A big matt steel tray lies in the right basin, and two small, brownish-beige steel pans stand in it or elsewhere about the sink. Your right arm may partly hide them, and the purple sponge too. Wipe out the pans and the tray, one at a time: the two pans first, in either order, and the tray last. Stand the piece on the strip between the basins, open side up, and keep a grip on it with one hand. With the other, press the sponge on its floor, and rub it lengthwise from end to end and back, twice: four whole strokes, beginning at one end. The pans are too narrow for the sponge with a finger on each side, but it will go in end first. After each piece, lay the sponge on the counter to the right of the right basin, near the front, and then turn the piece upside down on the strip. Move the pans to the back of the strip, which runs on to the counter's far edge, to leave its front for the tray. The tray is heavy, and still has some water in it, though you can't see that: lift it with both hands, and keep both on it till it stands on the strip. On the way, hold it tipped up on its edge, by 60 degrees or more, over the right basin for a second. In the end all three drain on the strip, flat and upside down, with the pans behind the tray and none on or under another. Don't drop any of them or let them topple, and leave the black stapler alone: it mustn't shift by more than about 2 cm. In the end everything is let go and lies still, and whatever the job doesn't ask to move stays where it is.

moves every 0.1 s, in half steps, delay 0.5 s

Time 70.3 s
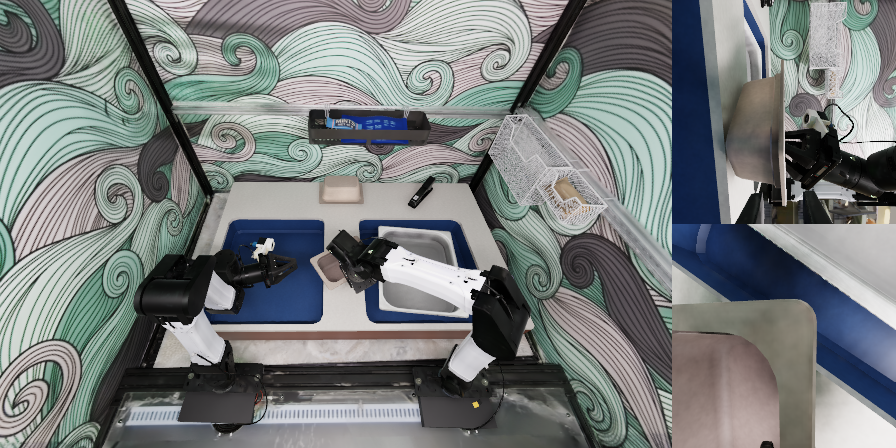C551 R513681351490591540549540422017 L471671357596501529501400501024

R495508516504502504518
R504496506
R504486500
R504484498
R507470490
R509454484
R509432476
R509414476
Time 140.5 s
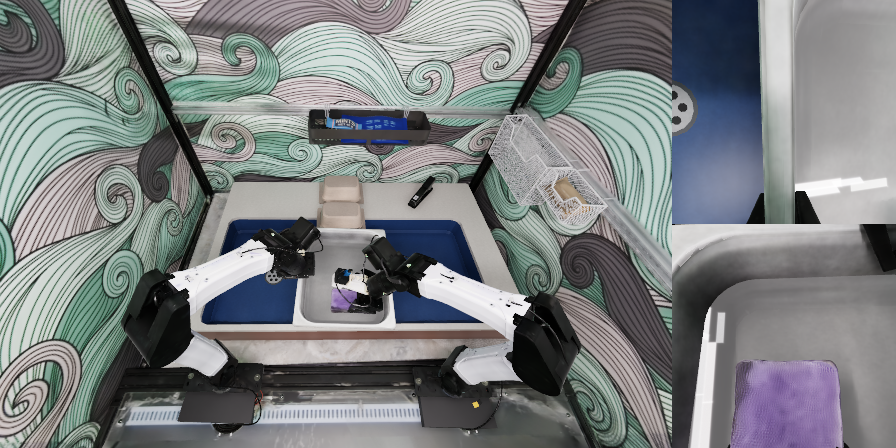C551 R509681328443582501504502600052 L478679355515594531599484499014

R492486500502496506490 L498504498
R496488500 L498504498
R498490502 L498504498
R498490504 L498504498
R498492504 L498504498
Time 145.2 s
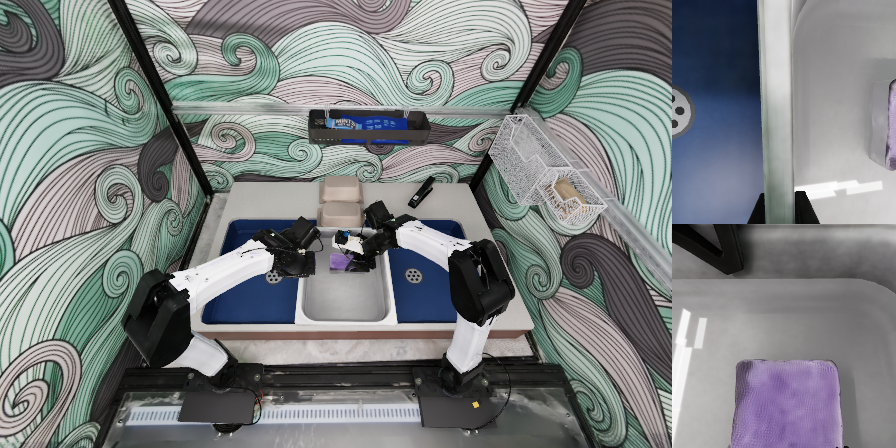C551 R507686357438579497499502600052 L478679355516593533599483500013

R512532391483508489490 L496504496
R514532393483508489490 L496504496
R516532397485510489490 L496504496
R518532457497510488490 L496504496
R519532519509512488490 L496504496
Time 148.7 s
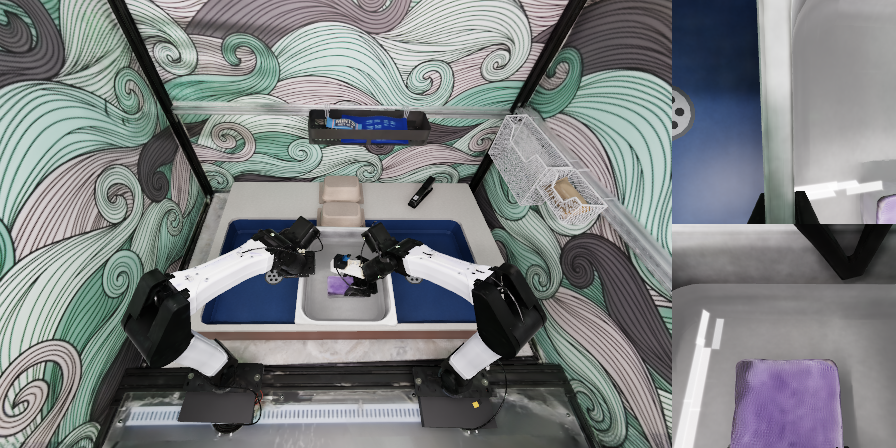C551 R506686338438578495497503600052 L478679356516593533598483500013

R519446519497510488490 L496502496
R518406531501508490490 L496504496
R517424525503506490490 L496504496
R522470503499502490490 L498504496
R527520483491500485490 L498504496
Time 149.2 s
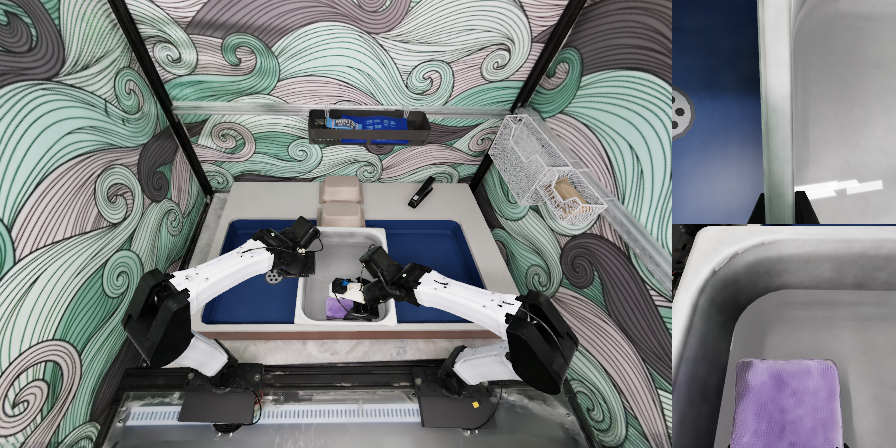C551 R506684324438578495497504600052 L478678356516593533599483499013

R525532485491502485490 L496504496
R517526489493502488490 L496504496
R515524491495502490490 L498504496
R512522495496502492490 L498504496
R510518497496502494490 L496504496
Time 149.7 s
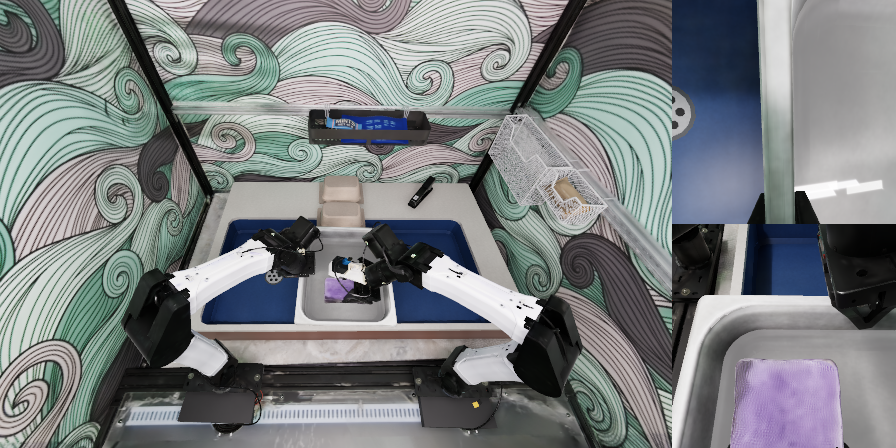C551 R506669329438578500500500600052 L478678356516593533599483499013

R506512498 L498502496
R500506500 L498504496
R498504500 L496502496
L498504496
L498502496
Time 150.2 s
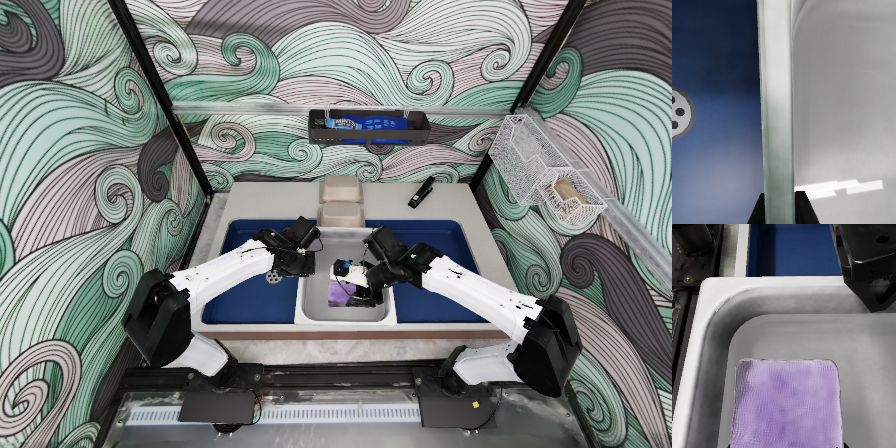C551 R508672328441581499501503600052 L478678356516593533599483499013

R526490503500508498490 L496504496
R552476507500518498490 L496504496
R576464508500526496490 L496502496
R586454507502530498490 L498502496
R588460503502532496490 L498502496
R590470499498534494490 L498502496
R592482499498536494490 L496502496
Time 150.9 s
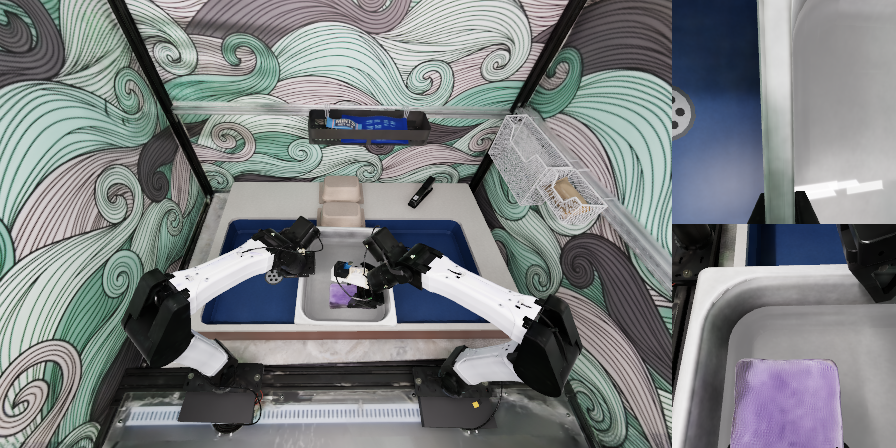C551 R510672329443582499504504600052 L478678356516593533599483499013

R592486499496538494490 L496502496
R592492499498540494490 L498502496
R592494499498540496490 L498502496
R592500501500540496490 L496502496
R592502501500540496490 L496502496
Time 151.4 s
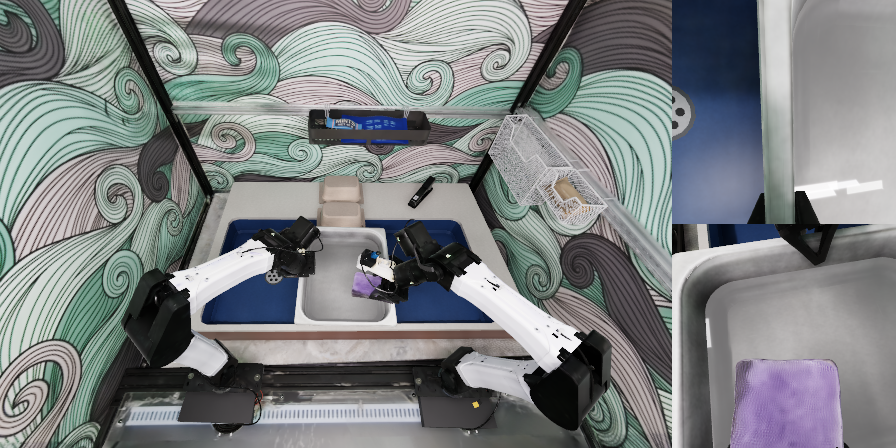C551 R527665332445582514525500597052 L478678356516593533599483499013

R588506501502536496490 L496502496
R586508503502536498490 L498502496
R584512503504534498490 L498502496
R582512505504532498490 L498502496
R578514504506530500490 L496502496
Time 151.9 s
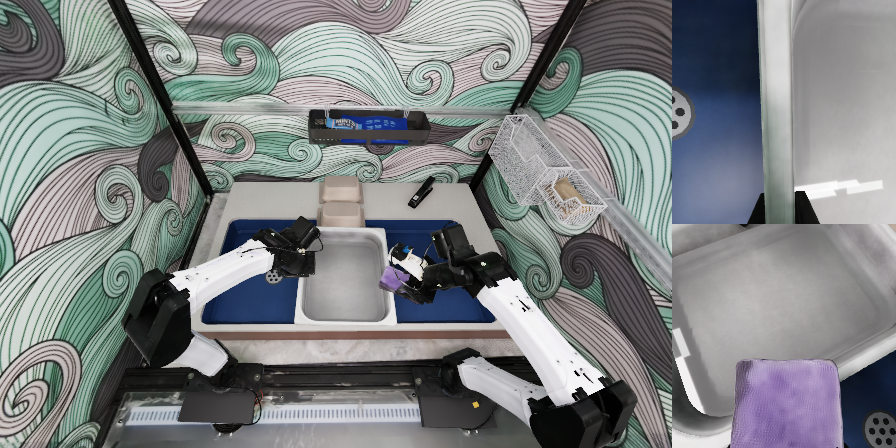C551 R547664334454584529552499585052 L478678356516593533599483499013

R576514504506528500490 L498502496
R574514506508526502490 L498502496
R572512510510526503490 L498502496
R571510514512524503490 L498502496
R571512518514524503490 L498502496
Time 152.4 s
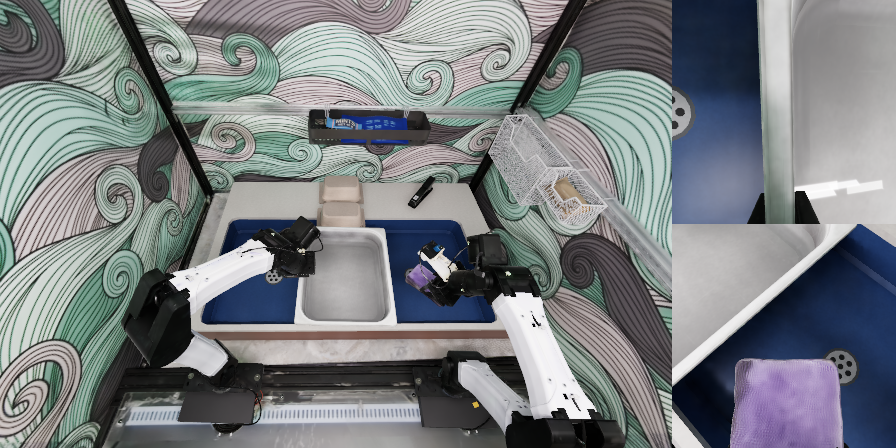C551 R566668336467585541575497566052 L478678356516593533599483499013

R573510522514524503490 L496502496
R575512522514524503490 L498502496
R577510524514526503490 L498502496
R579508524514526503490 L496502496
R581506525514526501490 L496502496
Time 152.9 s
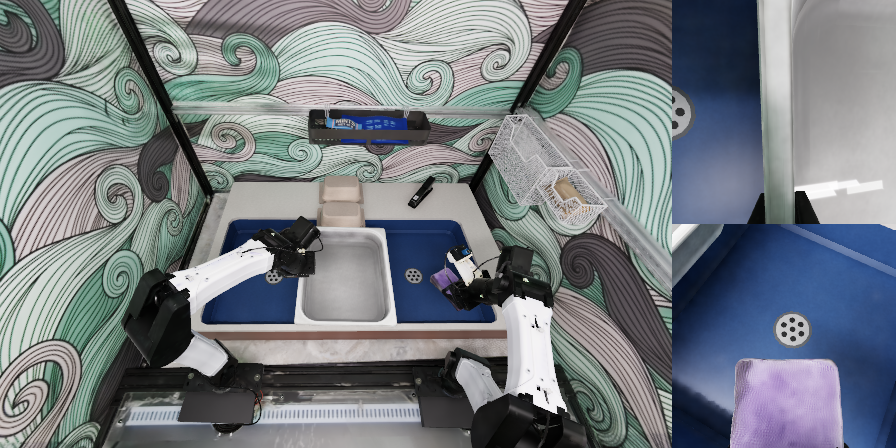C551 R584672336478584549590497544052 L478678356516593533599483499013

R583502527514526501490 L498502496
R585502525514528501490 L498502496
R587500525512530501490 L496502496
R591496525512532501490 L496502496
R589490527512532501490 L498502496
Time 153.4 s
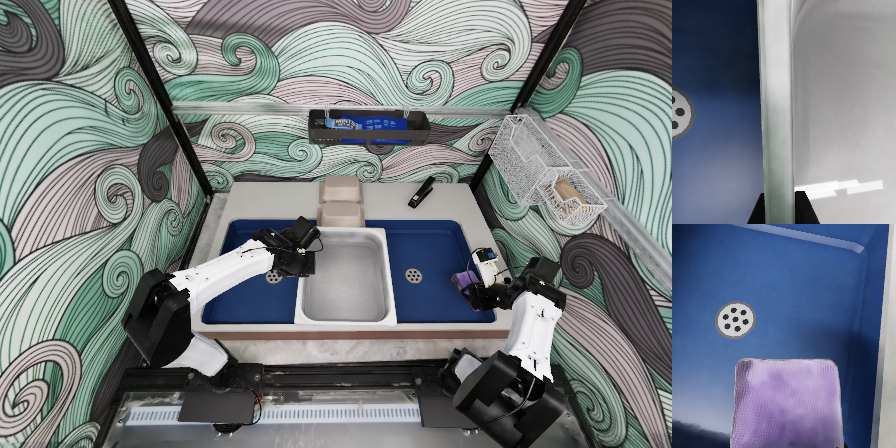C551 R601678338487583554597500523052 L478678356516593533599483499013

R571480526512524499490 L498502496
R565476526512520495490 L498502496
R559480523512518495490 L498502496
R557486519510518497490 L498502496
R545492517508514496490 L498502496
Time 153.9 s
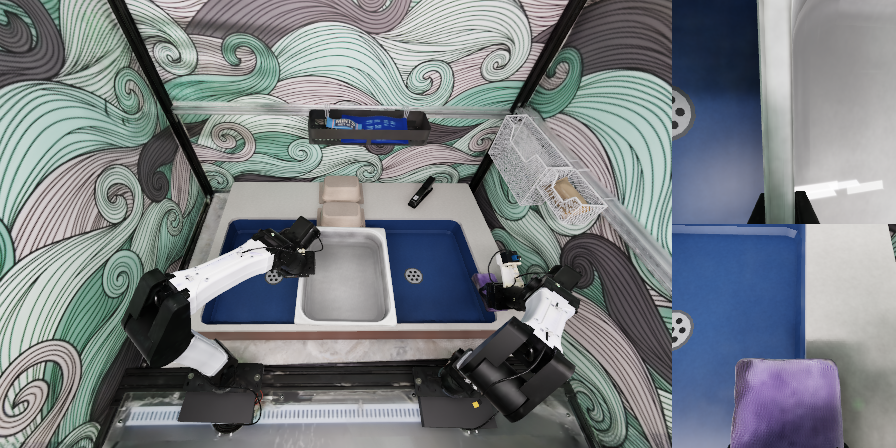C551 R617683340496583555600504502052 L478678356516593533599483499013

R533492518508508494490 L498502496
R525494515508506492490 L498502496
R519498513508504494490 L496502496
R516502509506504496490 L498502496
R512508507 L498502496
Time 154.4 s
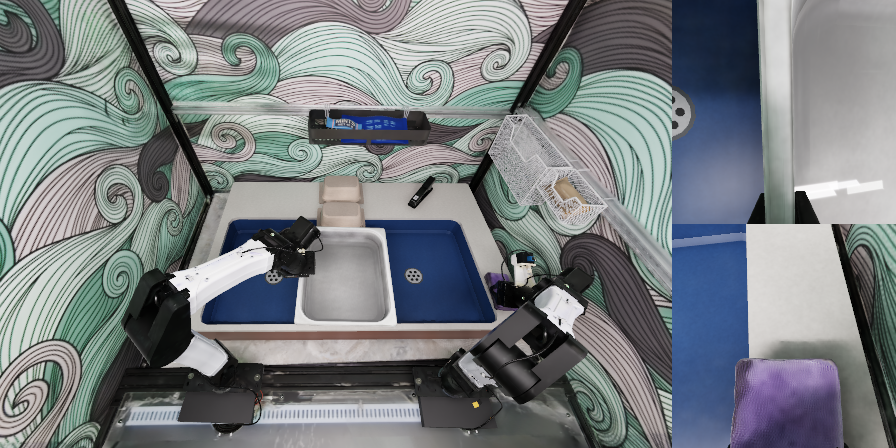C551 R625685341501582557599505491052 L478678356516593533599483499013

R510510507 L498502496
R508508506 L498502496
R508504506 L498502496
R506502504 L498502496
R506500504502502500540 L496502496
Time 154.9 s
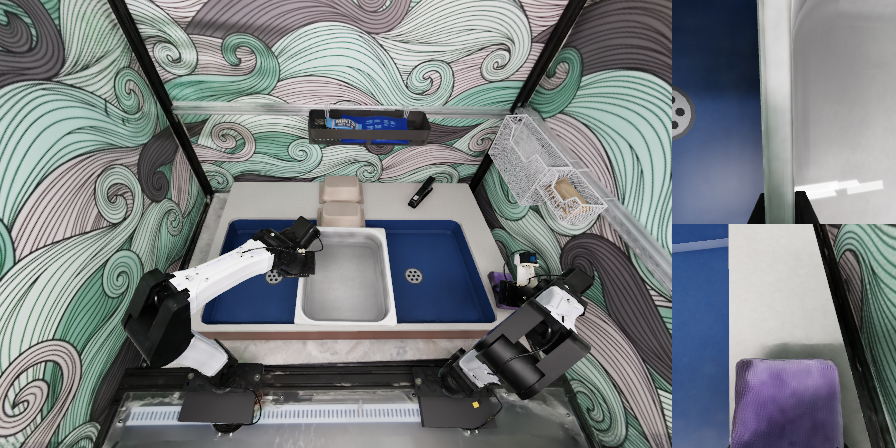C551 R627686342503581559599504490052 L478678356516593533599483499013

R504500502502502500540 L498502496
R504500502502502500533 L498502496
L498502496
R504498502 L496502496
L498502496
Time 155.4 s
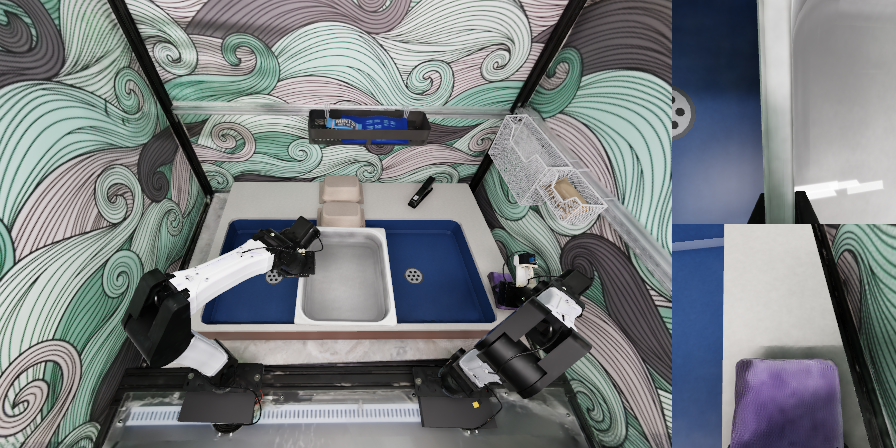C551 R628687343504580560599502490058 L478678356516593533599483499013

L498502496
L498502496
L498502496
L498502496
L498502496
